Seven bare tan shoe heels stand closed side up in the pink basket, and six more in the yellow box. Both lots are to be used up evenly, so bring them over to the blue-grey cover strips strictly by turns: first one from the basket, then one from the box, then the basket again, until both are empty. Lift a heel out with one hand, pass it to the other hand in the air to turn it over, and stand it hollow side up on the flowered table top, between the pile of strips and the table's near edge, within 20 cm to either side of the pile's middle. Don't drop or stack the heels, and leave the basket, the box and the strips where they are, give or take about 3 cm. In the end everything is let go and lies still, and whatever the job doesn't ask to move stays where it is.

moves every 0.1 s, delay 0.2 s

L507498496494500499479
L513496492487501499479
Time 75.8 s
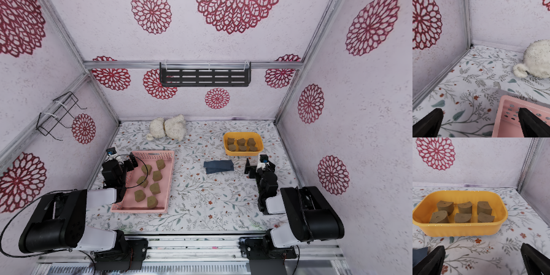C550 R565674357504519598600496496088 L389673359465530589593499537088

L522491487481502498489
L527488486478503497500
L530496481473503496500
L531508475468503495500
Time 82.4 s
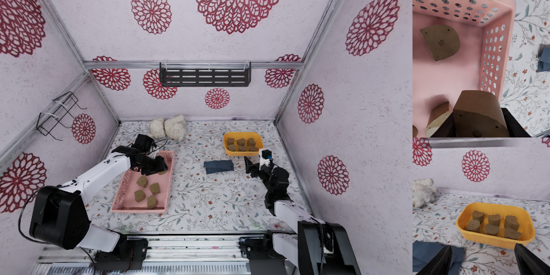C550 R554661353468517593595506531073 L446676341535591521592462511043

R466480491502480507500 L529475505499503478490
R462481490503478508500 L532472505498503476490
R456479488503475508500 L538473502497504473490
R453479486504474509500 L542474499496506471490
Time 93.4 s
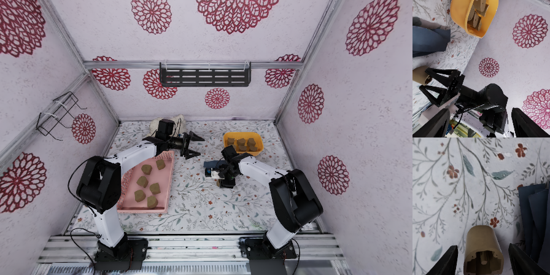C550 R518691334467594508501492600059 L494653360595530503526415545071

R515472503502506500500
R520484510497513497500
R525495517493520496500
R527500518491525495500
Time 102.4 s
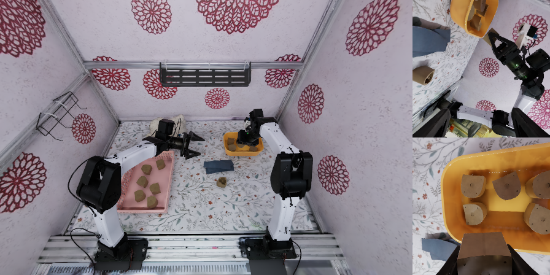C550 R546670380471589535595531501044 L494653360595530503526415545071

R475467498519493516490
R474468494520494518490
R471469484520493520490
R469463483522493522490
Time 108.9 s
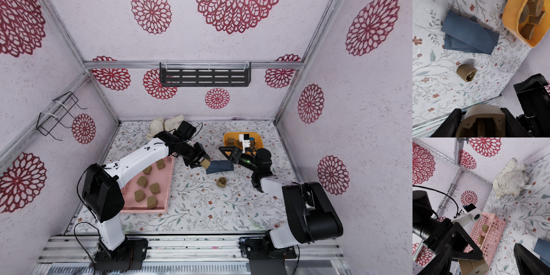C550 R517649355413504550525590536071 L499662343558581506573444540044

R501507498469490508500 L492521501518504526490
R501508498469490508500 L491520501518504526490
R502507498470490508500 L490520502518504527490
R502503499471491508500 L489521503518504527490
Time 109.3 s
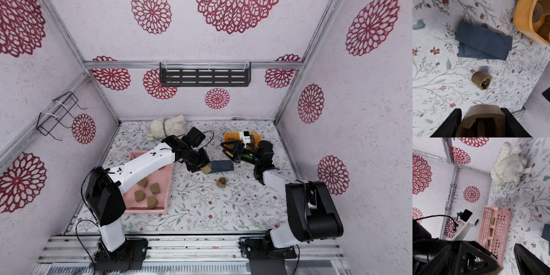C550 R519649358410510542517597514071 L499666340541590516586456527044

R502501500473491508500 L489523504517503528490
R502501500473491508500 L489526504517503528490
R499506497475491506500 L489529505517503529490
R497510493478492505500 L489530506517503530490
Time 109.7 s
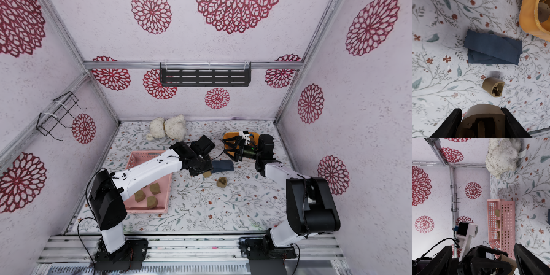C550 R520649361407513535511599492071 L499669337523593529594471517044

R496510490484493504500 L488530506517503530490
R496507491489495503500 L487529506517503531490
R497503492493495503500 L488527507517503530490
R497500493495496502500 L489526507517503530490
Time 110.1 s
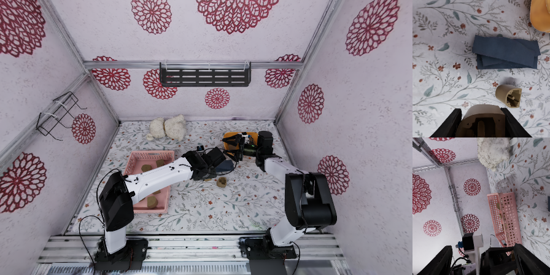C550 R520651361406516530509597478071 L499675336504591541599491511044

R497500493496496502500 L489530506514504527490
R497500494496496502500 L489530505512503524490
R498499495497496502500 L489524506509503520490
R498499497498497501500 L489524506506502516490
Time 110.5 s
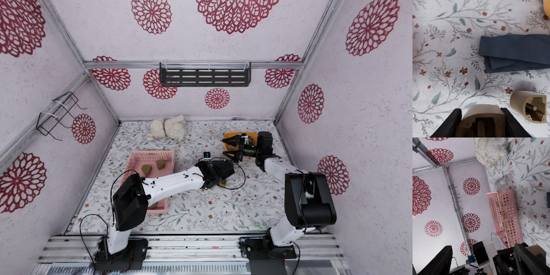C550 R520652360405516528509596475071 L499682335488585551599510507044

R499499498 L490525506504501514490
L490526505502501513490
L491527503501501512490
L491525503501501511490
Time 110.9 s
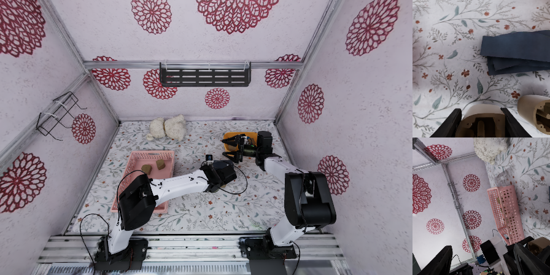C550 R519651359405516525508596472071 L498686335483583553599516506044

L491523503501501511490
L491523502501501511490
L492523502501501511490
L492522503501501510490
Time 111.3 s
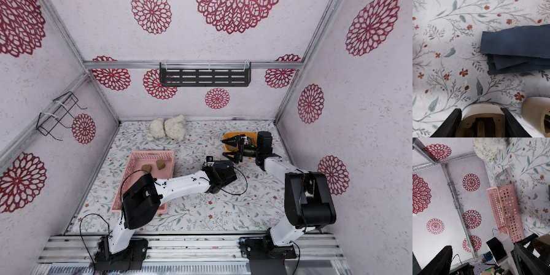C550 R519652359405516525508596472071 L499689335482583553598517506044

L492519503501501510490
L492516503502501509490
L492515502502501509490
L492514502502501509490
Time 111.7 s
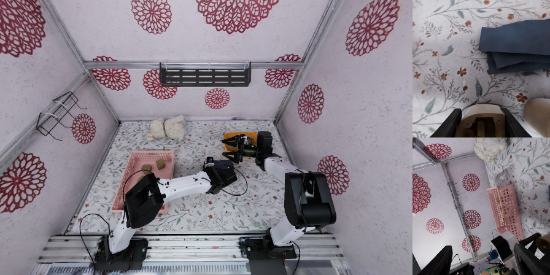C550 R519651359405516525509596473071 L499691336481583552598518506044

L491514502501501510490
L490514502501501510490
L491512502501501509490
L494505501501501506490
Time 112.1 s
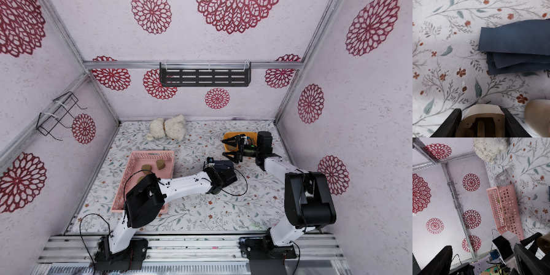C550 R519651359405516525509596473071 L498693336479582553598521506044

L497499501501501503490
L499498500
hold
hold
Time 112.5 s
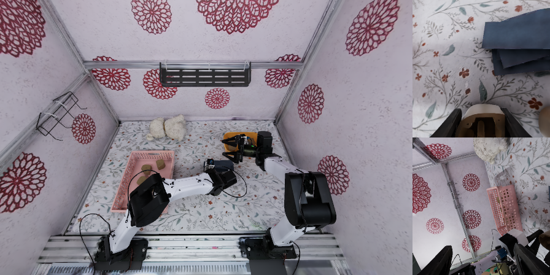C550 R519651359405516525509596473071 L496695336475581554596526505044

hold
hold
L499506499499500500507
L497513498499500501500
L497508498499500501515
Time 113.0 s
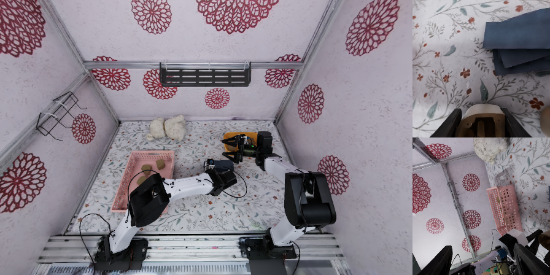C550 R519651359405516525509596473071 L496695336475581554596526505044

L498503499500500500515
L502493501501500498510
L505486502501500496500
L506478502502500495500
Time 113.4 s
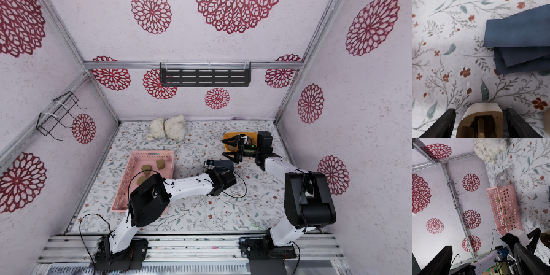C550 R519651359405516525509596473071 L496695336475581553596527505059

L507468502503500493500
L508457503503499490500
L508449504504499487500
L493454499499497488508
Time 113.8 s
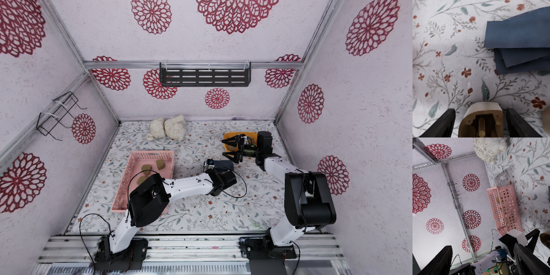C550 R519651359405516525509596473071 L496692336475581554596526505059

L477465493494496491508
L477481492493496494500
L469489491491495495500
L467491490489494494500
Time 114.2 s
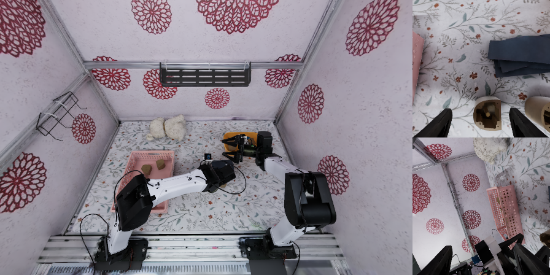C550 R519651359405516526509596473071 L493680335481582554598518507066

L461488488488493492500
L460483490489492490500
L460484489489492490500
L460488487488492490500
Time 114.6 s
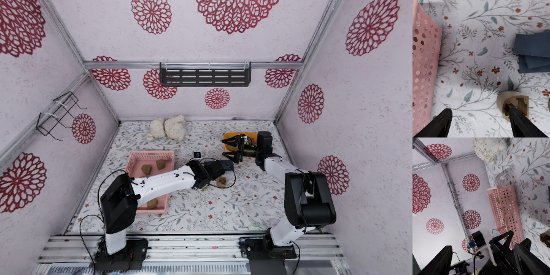C550 R519651359405516526509596473071 L481678333480587546598516512066

L460491487487493491500
L460492486487493491500
L461493486488494491500
L462494485488494491500
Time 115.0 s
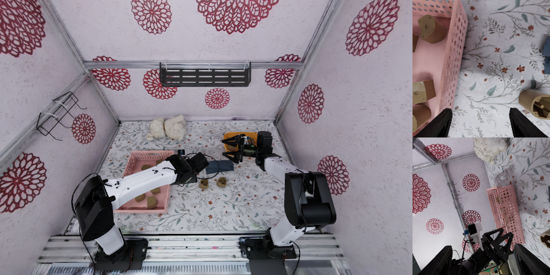C550 R519651359405516526509596473071 L467674331482592536597512521066

L462496485488495490500
L462498486488495490500
L463500486489495490500
L465502487489496490500
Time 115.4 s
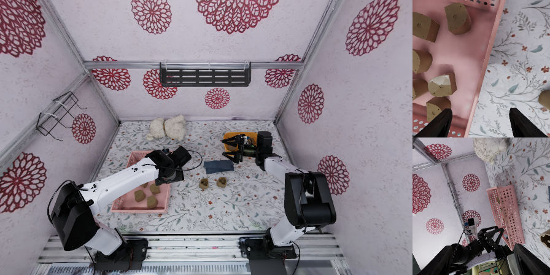C550 R519651359405516526509596473071 L453673328484595525596508528066

L467506489490496490500
L470508492492496490500
L482507493494498491500
L491510494495499491500
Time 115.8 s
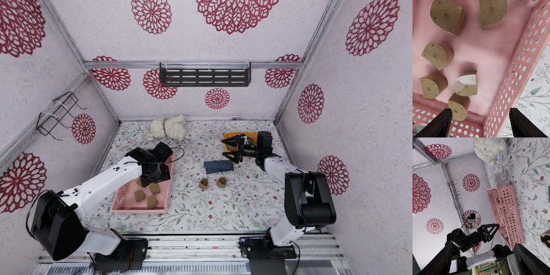C550 R519651359405516526509596473071 L437675326488598514593506537066

L496513496496500492500
L496516497496499492500
L497514499497498493500
L500512500498499493500
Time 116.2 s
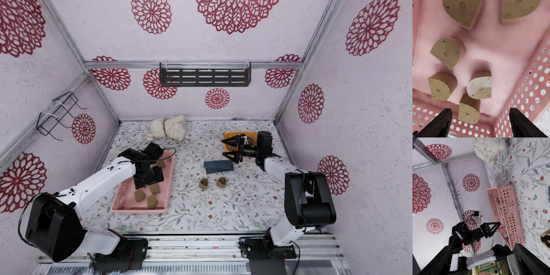C550 R519651359405516526509596473071 L434678324490599509593506537066

L502510500499499494500
L503511500499500495500
L505511500500500495500
L506512501500500495500
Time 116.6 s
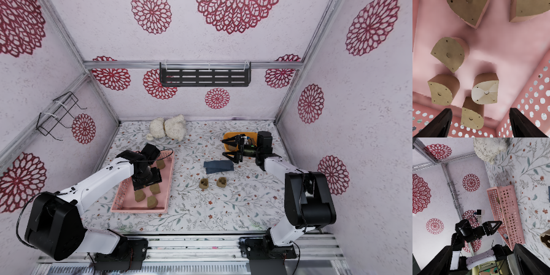C550 R519651359405516526509596473071 L432681324492599508592505538066

L506512501500500496500
L506510502500500496500
L506508501500500496500
L505505500500499496500
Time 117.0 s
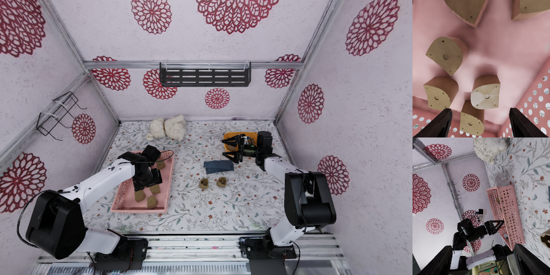C550 R519651359405516526509596473071 L432684324492599507592505538066

L505504500500499496500
L504503499500499496500
L504503499500499496500
L504503499500500496500
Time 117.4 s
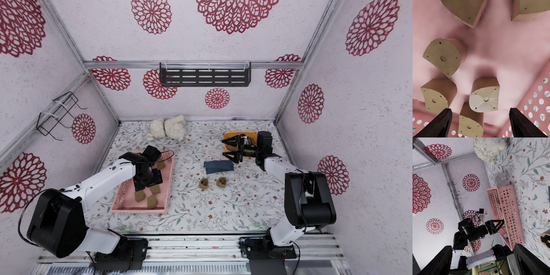C550 R519651359405516526509596473071 L432684325492599508592504538066

L504501500500500497500
L502499501
hold
hold
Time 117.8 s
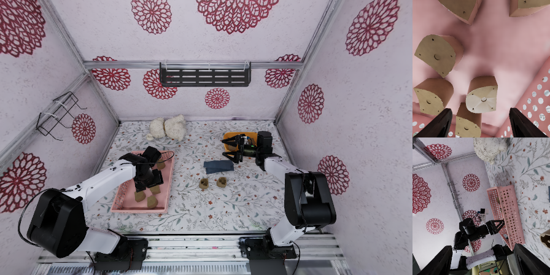C550 R519651359405516526509596473071 L434685324495600507593502538066

hold
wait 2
L501508501
L501518502
L501524501
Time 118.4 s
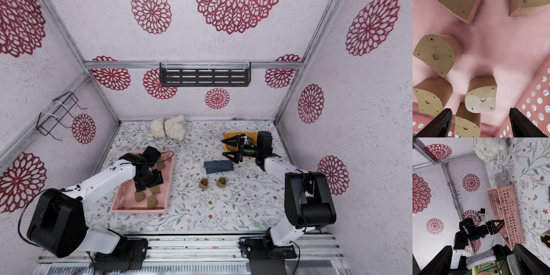C550 R519651359405516526509596473071 L434685325495600508592501538066

L501527501500501500500
L501526501500501500492
L501526501501501500492
L500522500500501500487
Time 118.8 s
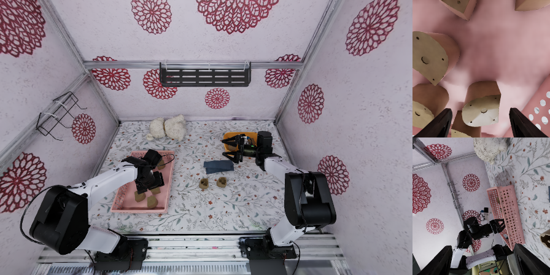C550 R519651359405516526509596473071 L433692324495600507593501538063

L500519499499500501492
L500512500499500501475
L500509499499500501479
L499505496499500501487
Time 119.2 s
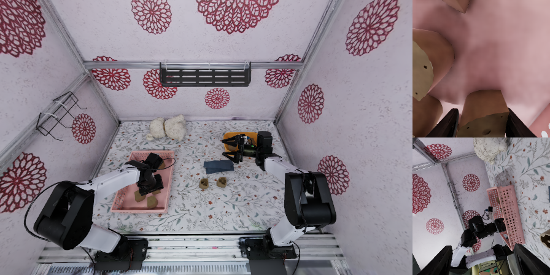C550 R519651359405516526509596473071 L433697324496600507593501537044

L498503494498500501487
L499489497502500499487
L500475499506500498490
L501463500509500496490
L502458501511500495490
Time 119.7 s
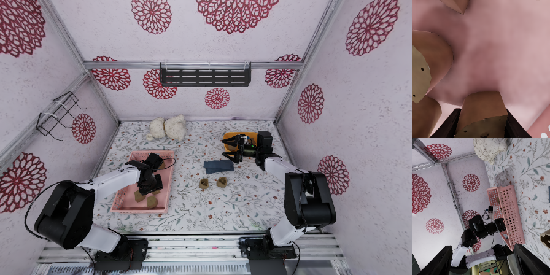C550 R519651359405516526509596473071 L434695324497599510593500537044

L504461500512503493490
L506463501513506490490
L511462504516509488490
L513463505517511487490
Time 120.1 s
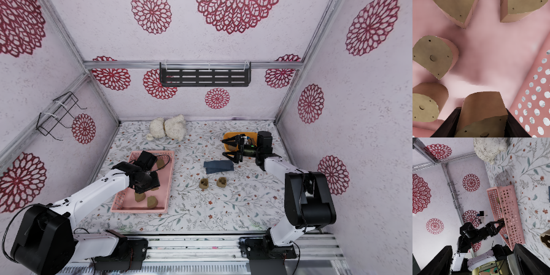C550 R519651359405516526509596473071 L434682325504597524593487535044

L520466505518513487490
L526466507519514487490
L531466510521515487490
L535465512522514486490
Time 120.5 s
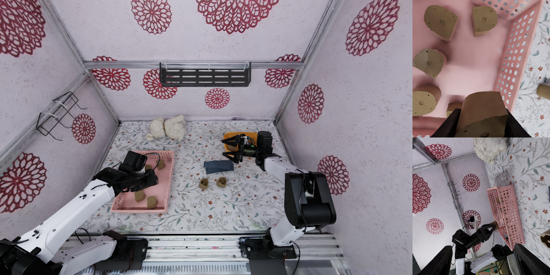C550 R519651359405516526509596473071 L438669325520588542593469520044

L538467513523514485490
L540467514524514485490
L542469515525514484490
L544468515526514483490
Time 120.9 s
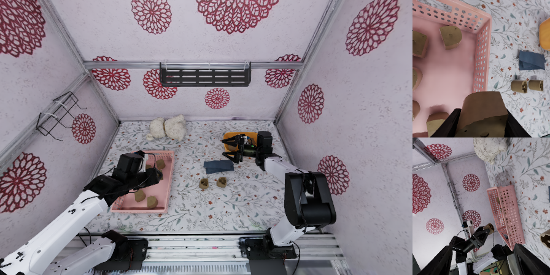C550 R519651359405516526509596473071 L446662327534577554590457504044

L546472515527514483490
L547474516528514482490
R493504495495498499500 L548472515528514481490
R486508489489496497500 L548469516529514480490
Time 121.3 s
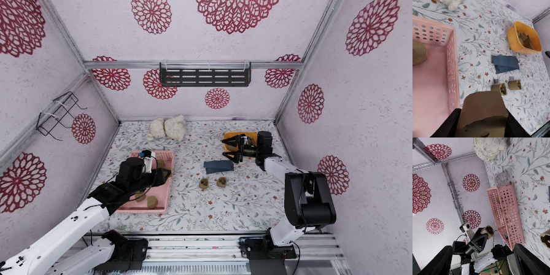C550 R519651359405516526509596473071 L457660329550561561584448483044

R477508483485493495500 L548466515529514480490
R469508477483490493500 L548464513530514479490
R466506475484488492500 L547463512531513479490
R468506475485488492500 L546462510531513479490
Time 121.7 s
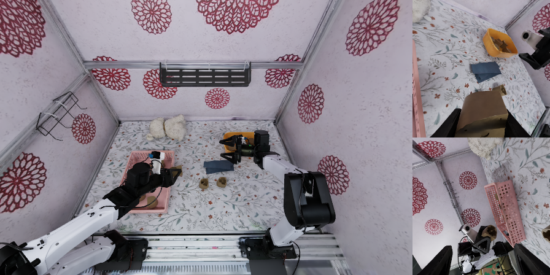C550 R514651356404521518513593466071 L469660333565542564573442464044

R479509481488491494500 L533462507526510482490
R484511483490494495500 L529459506525509483490
R486512484491496496500 L526458505524508484490
R485510486493497497500 L526466504521508486490
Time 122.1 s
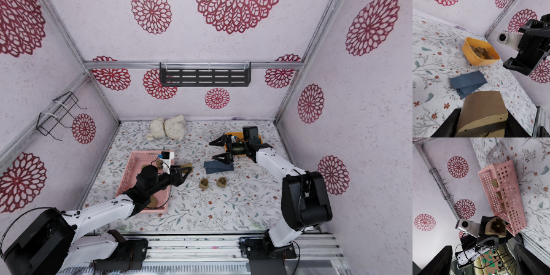C550 R505648351404526506522590462071 L479658337574522563562442447044

R485505488495497498500 L524469503519507487490
R490504492496498498500 L518466502517506488490
R494504494496500499500 L516467502516505489490
R496505496496500499500 L514470503515505491490
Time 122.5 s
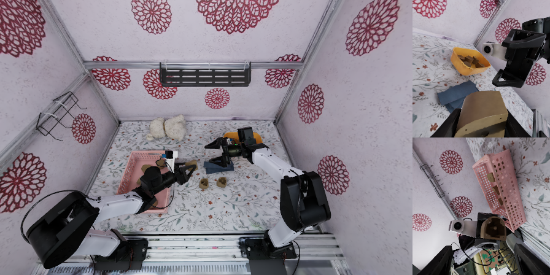C550 R500650348404529502525588460071 L485658339579511561555444439044

R495505496496500499500 L513476503513504492490
R495506495496500499500 L513481503512504493490
R495507495496500500500 L512482503511504493490
R496508495496500500500 L511482502511504493490
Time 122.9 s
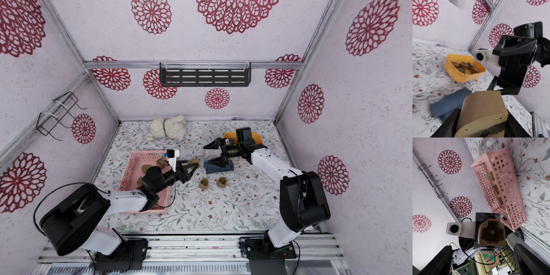C550 R499650347404529502526587458071 L487657341580504560552445434044

R498508495496500500500 L509480500510503493490
R499508495497500499500 L508479499509503494490
R499508495497500499500 L506478499509502495490
R499508495497500499500 L506480499508502495490
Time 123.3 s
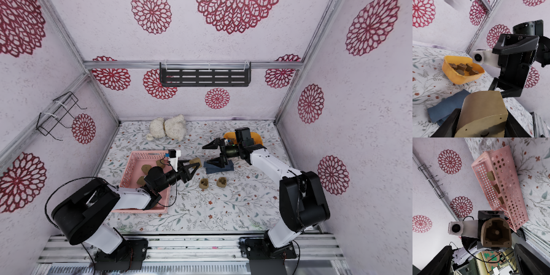C550 R498650347404529502525587457071 L488657341581501559550446432044

R499508495497499499500 L506482499507502496490
R499507496 L506483499507502496490
R500504497 L505486498506502496490
R500504497 L504491498504502498490
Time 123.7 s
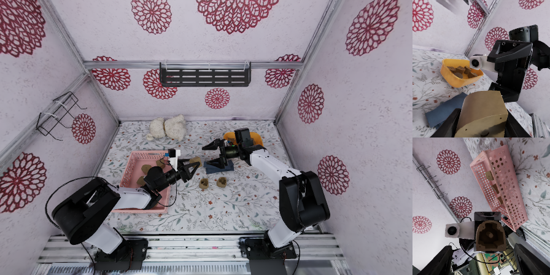C550 R498651347404529501525586456071 L489654342581498558549448430044

R500504498 L502496499
R500503498 L501498500
R500502499
hold
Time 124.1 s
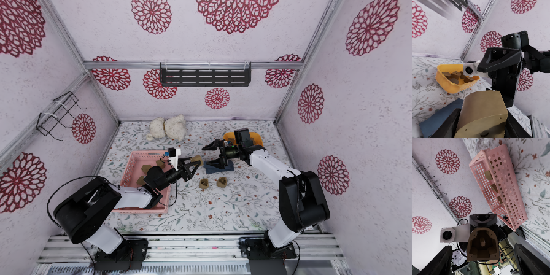C550 R498651346404529501526586455071 L490652341582494556546450427044

hold
hold
R491499500502501500500
R483497499504502501500
